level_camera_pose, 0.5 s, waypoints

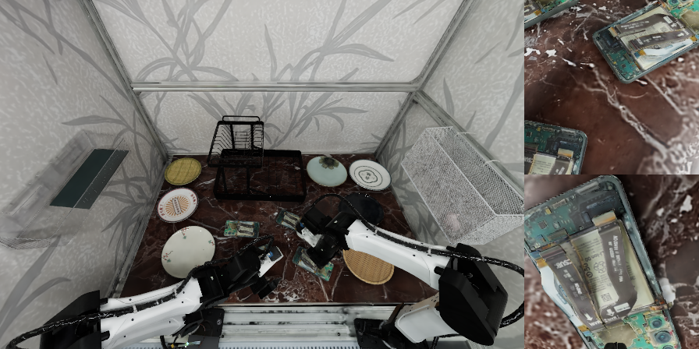R 195 734 229, -4 100 0, 78 3 62, 0. L 26 717 195, 65 65 39, 51 1 -86, 94. Camera 795, 0 77 64, 100 0 0
R549683307496600500578503562000 L506679299565565539551501414094

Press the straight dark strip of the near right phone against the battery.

R543688307494599489553513584000 L512669301574551544551500414095
